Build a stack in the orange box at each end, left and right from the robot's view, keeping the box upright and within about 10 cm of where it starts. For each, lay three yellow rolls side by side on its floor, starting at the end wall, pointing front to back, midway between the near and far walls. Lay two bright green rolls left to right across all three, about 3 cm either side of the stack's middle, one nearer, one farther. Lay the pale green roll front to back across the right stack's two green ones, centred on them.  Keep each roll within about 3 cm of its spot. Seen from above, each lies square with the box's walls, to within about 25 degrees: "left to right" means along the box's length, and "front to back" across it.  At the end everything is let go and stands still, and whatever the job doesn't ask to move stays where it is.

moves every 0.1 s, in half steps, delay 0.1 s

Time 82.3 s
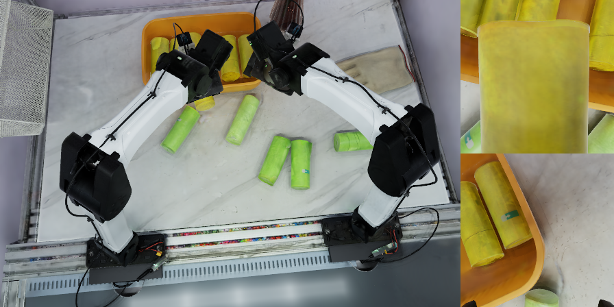C572 R524693365497586550589525462077 L477691359493590544596494528041

R602502453495526474500 L534504589504526488490
R600502452493524475500 L534504589504524488490
R577502462495518479500 L533504564504520488490
R570504465494516481500 L530508554501518488490
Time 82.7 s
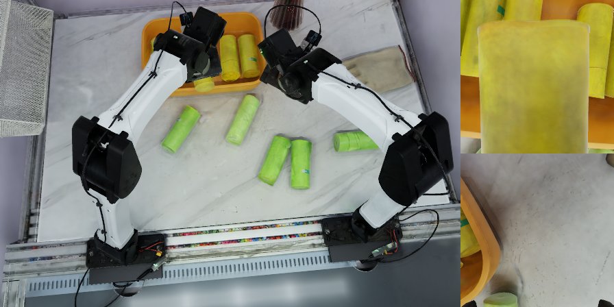C572 R536694360510587547587515452077 L478691372498589545598492520041

R564506467496516482500 L529510549500518490490
R566510464494516481500 L529510556501518488490
R554504470496512485500 L525512541500514490490
R548504476498512486500 L522518531499512492490
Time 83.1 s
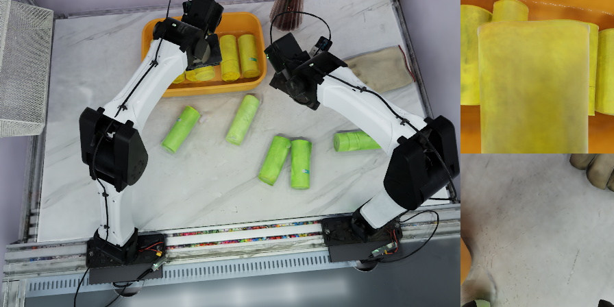C572 R542695357518588544584509447077 L478691378502589545598490515041

R542504476498510486500 L524516528499512492490
R542508476498510486500 L526516532502512491490
R541508478497508488500 L524516532502510491490
R541506478497508488500 L521516528502510491490
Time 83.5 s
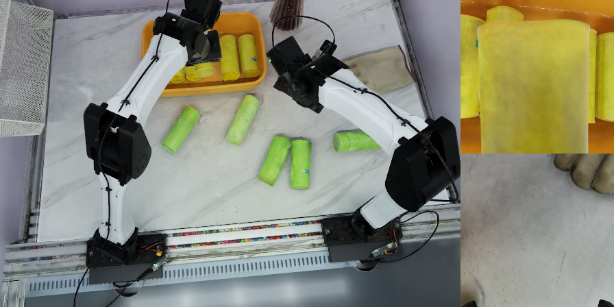C572 R545697356522587543583507445077 L479693381504590544599490511041

R540504480498508489500 L523514529503510490490
R538502478498508489500 L523514529503510490490
R534502480498508489500 L524512528503508490490
R530500482500506490500 L524510525503506490490
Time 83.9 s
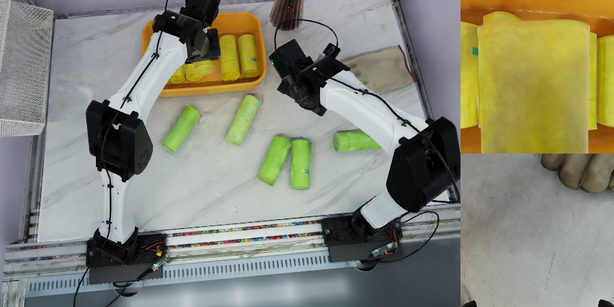C572 R547698355524587542582505443077 L479693384505589544599490509041

R526498485499504492500 L524510518503506490490
R525498486499504492500 L522508514502506491490
R524496488500504493500 L522508514502506491490
R522496487500504493500 L522508514502504491490
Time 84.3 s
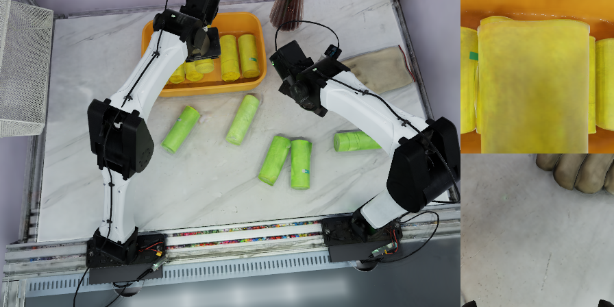C572 R548698354526587542581504442077 L479694384506589544599489508041

R518496489500502493500 L519508511502504491490
R513496492 L515504511502502494490
R508500496 L508498509504502495490
R504502498 L505496506
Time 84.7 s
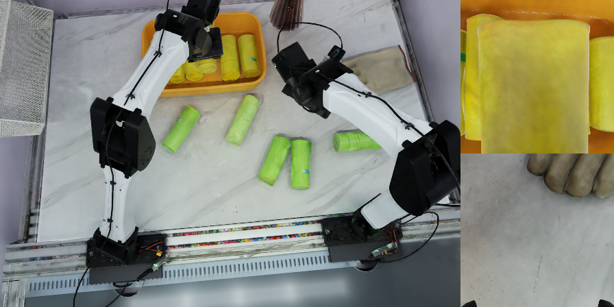C572 R550697353528586542581502441077 L481695385509589544599486507041

L502496504
hold
hold
hold
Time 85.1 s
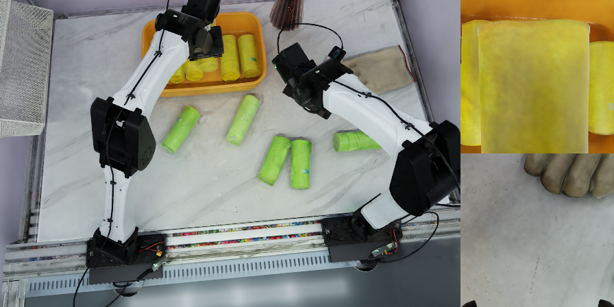C572 R551698353529586542581501441077 L482695386510589545599485506041

hold
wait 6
L502520511
L507538525
L512558534
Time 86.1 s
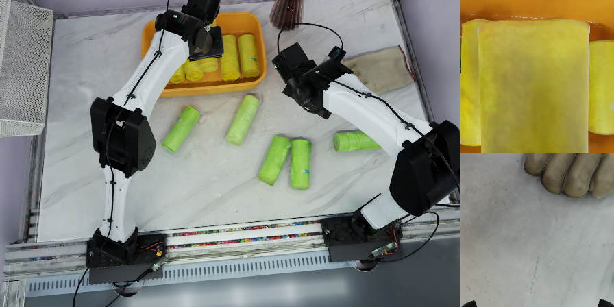C572 R551698353529586542581501441077 L482696386510589545599485506041

L513574539
L514574535
L514564535
L511554528507500498490
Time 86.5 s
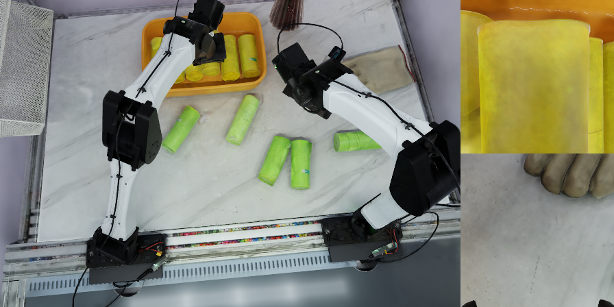C572 R551698353529586542581501441077 L483708390509590543599486507041

L509560519
L505562511
L506558509
L506544509
